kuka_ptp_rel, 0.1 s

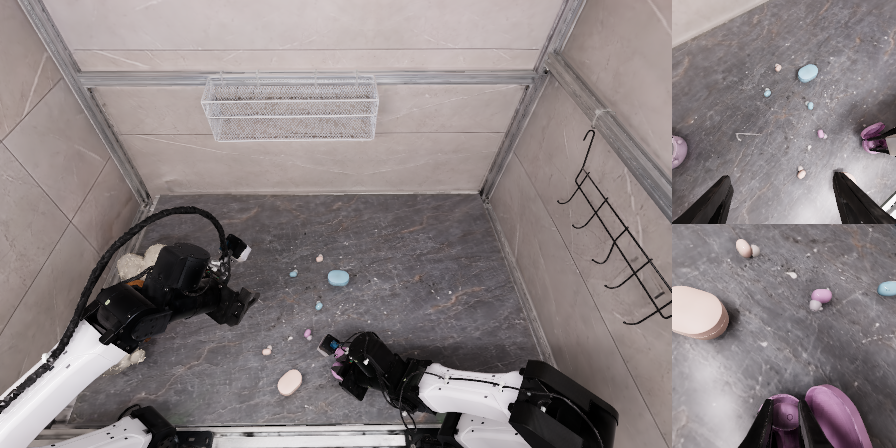R joints 56 69 15 7 -1 -6, 162 -66 36, 38 58 -72, 86 -50 6, 18. L joints -35 60 63 -50 0 0, 243 135 255, 57 -40 -72, -58 -82 0, 75. Camera -122 -53 891, 64 -1 -77, -1 -100 0

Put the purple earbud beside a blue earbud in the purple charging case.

R: PTP_REL {A1 -0.08, A2 0.13, A3 -0.07, A4 0.19, A5 -0.03, A6 -0.05}
R: GRIP(14.7)
L: GRIP(75.7)
